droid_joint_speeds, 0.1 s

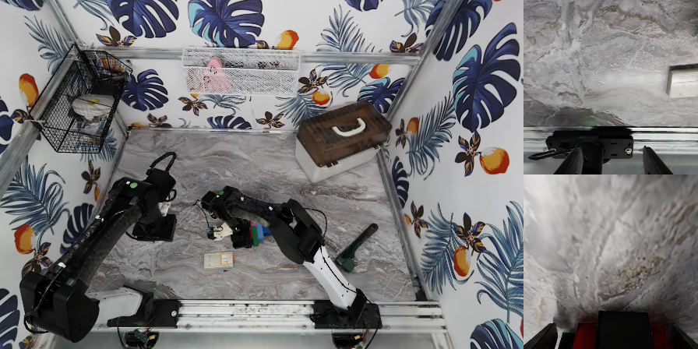R joints 55 136 107 -74 10 -44, 256 8 15, 2 -27 -96, 99 16 -2, 85. L joints -19 73 66 -85 0 -17, 178 248 171, -5 2 -100, 0 -100 -2, 49. Camera -123 -25 946, 57 -2 -82, 1 -100 2

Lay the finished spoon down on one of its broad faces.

[0.01, -0.06, 0.13, -0.17, 0.00, 0.01, 0.09, 0.00, 0.00, 0.00, 0.00, 0.00, 0.00, 0.47]
